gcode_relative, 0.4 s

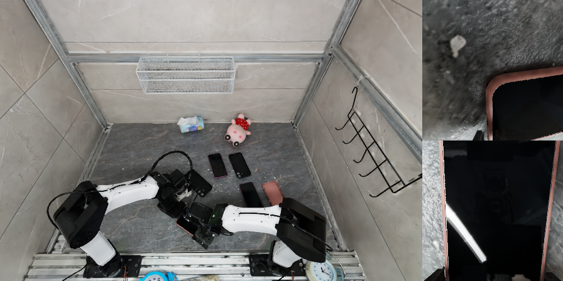R 116 -36 25, 11 21 -97, 84 -54 -2, 72. L 182 83 28, -16 -20 -97, -52 -81 25, 11. Camera -117 -57 888, 64 -1 -77, -1 -100 0

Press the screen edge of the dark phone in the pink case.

T1 G91 G1 X0.0 Y0.0 Z0.0 A0.0 B0.0 C0.0 S71.9
T2 G91 G1 X-1.0 Y-0.8 Z-4.0 A0.0 B0.0 C0.0 S11.1
